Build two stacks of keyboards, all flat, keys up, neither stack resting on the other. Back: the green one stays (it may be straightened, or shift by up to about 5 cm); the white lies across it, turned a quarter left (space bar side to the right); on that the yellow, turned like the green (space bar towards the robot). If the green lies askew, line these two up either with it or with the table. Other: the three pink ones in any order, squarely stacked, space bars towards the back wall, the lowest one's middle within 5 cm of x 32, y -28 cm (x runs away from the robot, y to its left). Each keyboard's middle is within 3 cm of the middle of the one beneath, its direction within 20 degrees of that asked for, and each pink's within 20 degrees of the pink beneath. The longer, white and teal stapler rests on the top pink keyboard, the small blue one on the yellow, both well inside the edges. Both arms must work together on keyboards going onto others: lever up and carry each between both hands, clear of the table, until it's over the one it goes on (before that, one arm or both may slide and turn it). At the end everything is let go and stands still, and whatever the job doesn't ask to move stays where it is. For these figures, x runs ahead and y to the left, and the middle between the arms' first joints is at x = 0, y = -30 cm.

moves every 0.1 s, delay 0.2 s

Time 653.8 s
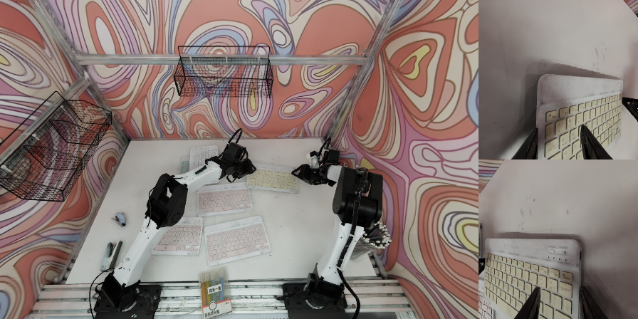C551 R561696384451571551580560493042 L510693392558570542579439494042

R478436500505497503500 L516438485503505493500
R470440499503496504500 L509437485502505494500
R458467498498496506500 L496453485500505495500
R449491498494495507500 L487470488500504495500
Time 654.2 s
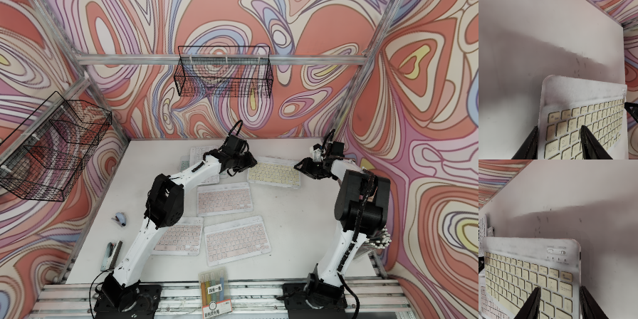C551 R561683384453571553581558493042 L510683393557569544579438494042

R439497503495495507500 L477482491500504495500
R436493510498495506500 L473488494501505495500
R436491516500496506500 L474484499503506493500
R437487520502497505500 L476477502505506491500
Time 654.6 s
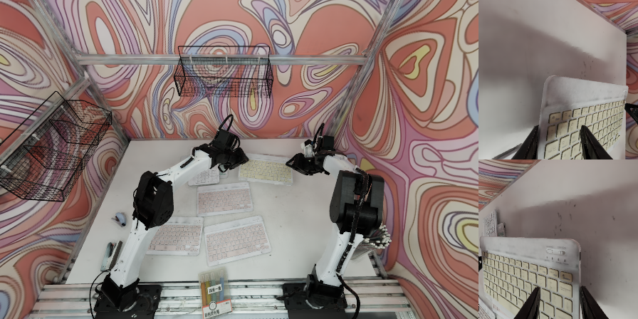C551 R549680385450572548581559494042 L498679393553573544581441500042

R439487521503497505500 L478472502507507491500
R439487521503498505500 L478470502508507491500
R439488520502498505500 L478471502507508491500
R438488520502498505500 L478473502507508491500
